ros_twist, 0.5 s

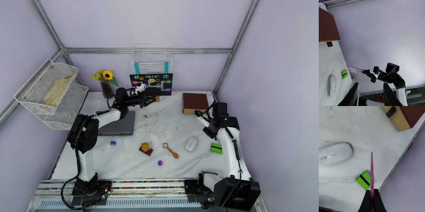R 256 -355 193, 39 -15 -91, 58 -73 37, 4. L 425 -30 273, 12 -99 6, -19 4 98, 32. Camera -130 -54 881, 63 -1 -78, -1 -100 1

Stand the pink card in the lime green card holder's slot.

right_twist: {linear: {x: -0.009, y: -0.085, z: -0.057}, angular: {x: 0.05, y: 0.60, z: 0.77}}
right_gripper: {position: 0.000}
left_twist: {linear: {x: 0.000, y: 0.000, z: 0.000}, angular: {x: 0.00, y: 0.00, z: 0.00}}
left_gripper: {position: 0.032}
